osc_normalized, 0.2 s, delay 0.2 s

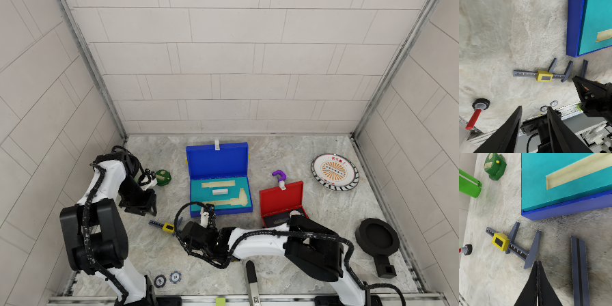R 228 175 30, 52 40 -75, 5 -89 -44, 0. L 271 332 118, -9 -24 -97, -14 -96 25, 38. Camera -122 66 886, 65 -1 -76, -1 -100 1

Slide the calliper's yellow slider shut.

[-0.001, -0.001, -0.003, -0.003, -0.004, 0.004, 1.00, -0.003, -0.022, -0.041, -0.002, 0.082, 0.222, 0.16]
